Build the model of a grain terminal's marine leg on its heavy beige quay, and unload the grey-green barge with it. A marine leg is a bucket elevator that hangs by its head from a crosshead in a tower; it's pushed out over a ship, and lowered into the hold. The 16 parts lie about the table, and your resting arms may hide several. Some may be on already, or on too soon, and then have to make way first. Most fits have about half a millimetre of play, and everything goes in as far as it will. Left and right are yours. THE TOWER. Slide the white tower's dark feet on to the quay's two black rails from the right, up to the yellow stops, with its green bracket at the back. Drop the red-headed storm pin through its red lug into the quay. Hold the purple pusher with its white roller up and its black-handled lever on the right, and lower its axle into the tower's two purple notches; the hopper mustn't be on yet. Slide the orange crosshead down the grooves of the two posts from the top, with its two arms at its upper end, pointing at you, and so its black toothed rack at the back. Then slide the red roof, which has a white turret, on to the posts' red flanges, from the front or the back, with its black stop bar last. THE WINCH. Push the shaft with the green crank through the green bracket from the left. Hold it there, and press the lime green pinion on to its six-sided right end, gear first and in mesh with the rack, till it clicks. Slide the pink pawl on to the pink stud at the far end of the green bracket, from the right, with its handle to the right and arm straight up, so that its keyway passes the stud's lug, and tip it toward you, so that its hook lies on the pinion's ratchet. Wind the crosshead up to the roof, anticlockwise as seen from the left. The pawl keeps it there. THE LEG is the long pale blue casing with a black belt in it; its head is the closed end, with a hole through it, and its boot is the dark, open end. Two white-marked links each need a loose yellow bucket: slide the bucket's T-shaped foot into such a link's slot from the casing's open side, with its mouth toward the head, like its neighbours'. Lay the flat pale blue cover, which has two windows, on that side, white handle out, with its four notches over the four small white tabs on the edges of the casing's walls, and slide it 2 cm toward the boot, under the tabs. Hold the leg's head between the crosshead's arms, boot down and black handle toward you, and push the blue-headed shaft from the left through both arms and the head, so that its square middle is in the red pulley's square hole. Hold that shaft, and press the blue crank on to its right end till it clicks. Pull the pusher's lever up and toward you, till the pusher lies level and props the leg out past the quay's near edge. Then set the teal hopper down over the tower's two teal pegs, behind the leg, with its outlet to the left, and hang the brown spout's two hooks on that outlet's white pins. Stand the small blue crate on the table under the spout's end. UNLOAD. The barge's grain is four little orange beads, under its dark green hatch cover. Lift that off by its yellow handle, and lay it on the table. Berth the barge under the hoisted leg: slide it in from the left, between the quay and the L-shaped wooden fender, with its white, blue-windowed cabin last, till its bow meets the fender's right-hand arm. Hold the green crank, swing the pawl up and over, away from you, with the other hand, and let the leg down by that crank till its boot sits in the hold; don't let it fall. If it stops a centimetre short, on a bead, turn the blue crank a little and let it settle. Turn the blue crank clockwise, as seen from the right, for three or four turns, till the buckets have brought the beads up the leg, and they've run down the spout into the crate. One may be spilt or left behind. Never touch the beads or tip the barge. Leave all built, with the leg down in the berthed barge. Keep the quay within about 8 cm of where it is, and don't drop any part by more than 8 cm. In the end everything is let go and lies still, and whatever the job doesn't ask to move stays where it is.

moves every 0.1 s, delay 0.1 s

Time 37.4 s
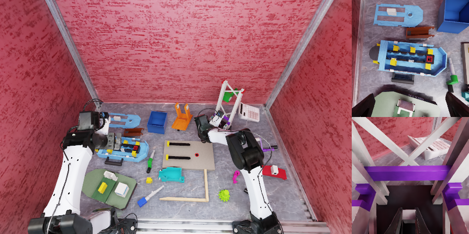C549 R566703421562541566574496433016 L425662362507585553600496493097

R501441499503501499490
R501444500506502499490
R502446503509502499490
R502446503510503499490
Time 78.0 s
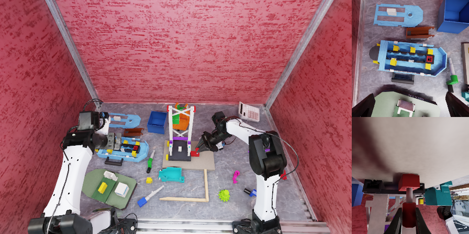C549 R533701375433572484525502403017 L425662362507585553600496493097

R498486500499501504490
R498482500499501505490
R498479500499501505490
R498475500499501505490
R498472500499501505490
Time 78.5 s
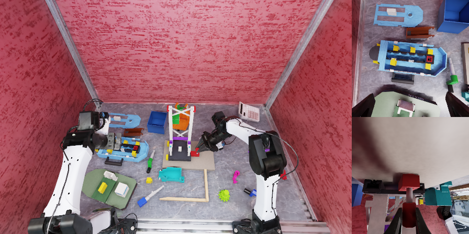C549 R533701375433572484526502403017 L425662362507585553600496493097

R498472500499501506490
R498478500500501506490
R500503496
R501522495496500499490
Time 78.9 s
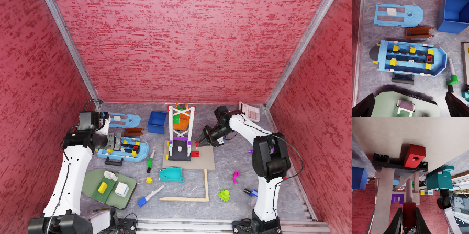C549 R532689376428568486525506403017 L425662362507585553600496493097

R502528497497500497490
R502532498497501497490
R502532498497501497490
R502531498497501497490
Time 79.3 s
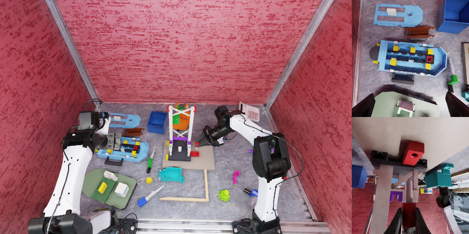C549 R532689375427567485525506403017 L425662362507585553600496493097

R502529499497501497490
R502529499497501497490
R502529499497501497490
R502529499497501497490
R502526500497501497490
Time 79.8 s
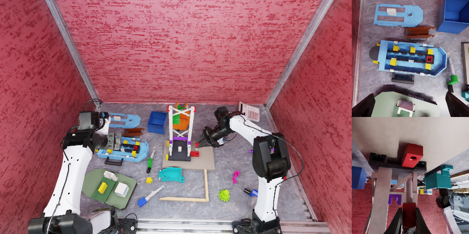C549 R532691375427567485525506403017 L425662362507585553600496493097

R501521501498501497490
R501512502
R501505502
hold
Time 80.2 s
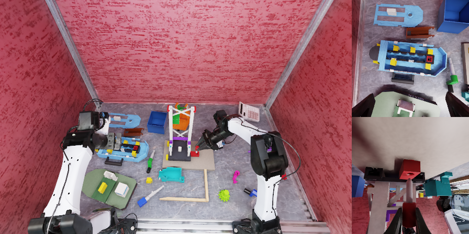C549 R533697375428568484525503403017 L425662362507585553600496493097

hold
hold
hold
hold
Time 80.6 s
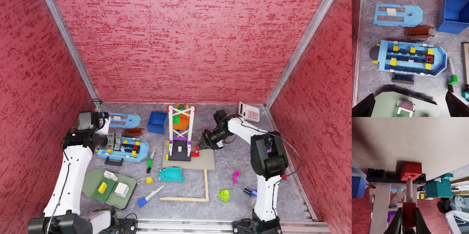C549 R533697375429569484524503403017 L425662362507585553600496493097

R500494498
R500490498
R500490498
R500490499
R500493501
